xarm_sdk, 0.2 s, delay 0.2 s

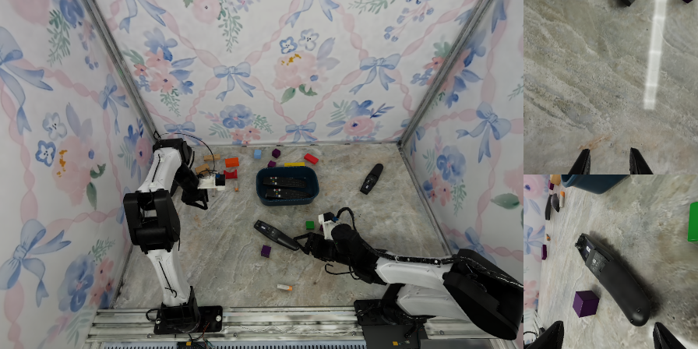R 207 -64 66, 49 69 -53, 4 -62 -78, 65. L 341 270 128, -18 -33 -93, -98 -4 20, 32. Camera -118 68 882, 61 0 -80, -3 -100 -2
right.set_servo_cartesian([206.8, -63.6, 66.0, -124.3, -19.4, -22.2])
right.set_gripper_position(573)
left.set_servo_cartesian([340.5, 269.8, 128.1, 167.8, -18.7, -84.0])
left.set_gripper_position(280)

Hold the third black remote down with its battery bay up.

right.set_servo_cartesian([212.9, -59.5, 73.9, -144.8, -52.1, 11.1])
right.set_gripper_position(570)
left.set_servo_cartesian([362.7, 337.7, 134.0, 173.1, -8.7, -74.3])
left.set_gripper_position(274)
